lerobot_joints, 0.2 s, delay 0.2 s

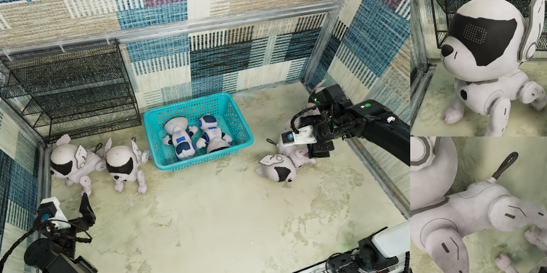R joints 6 88 76 -55 -1 -75, 357 -265 151, 36 6 -93, 92 -17 34, 84. L joints 37 107 33 68 41 3, 406 469 118, 99 -7 -10, -7 -100 2, 91. Camera 35 182 823, 54 -19 -82, -32 -95 1
{"right_j1.pos": 6.2, "right_j2.pos": 88.5, "right_j3.pos": 76.4, "right_j4.pos": -55.5, "right_j5.pos": -1.2, "right_j6.pos": -75.2, "right_grip.pos": 92, "left_j1.pos": 36.8, "left_j2.pos": 107.5, "left_j3.pos": 33.4, "left_j4.pos": 67.7, "left_j5.pos": 41.2, "left_j6.pos": 2.7, "left_grip.pos": 98}

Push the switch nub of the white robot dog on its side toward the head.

{"right_j1.pos": 2.3, "right_j2.pos": 100.6, "right_j3.pos": 91.6, "right_j4.pos": -74.9, "right_j5.pos": -7.0, "right_j6.pos": -69.5, "right_grip.pos": 93, "left_j1.pos": 36.8, "left_j2.pos": 107.5, "left_j3.pos": 33.4, "left_j4.pos": 67.7, "left_j5.pos": 41.2, "left_j6.pos": 2.7, "left_grip.pos": 100}
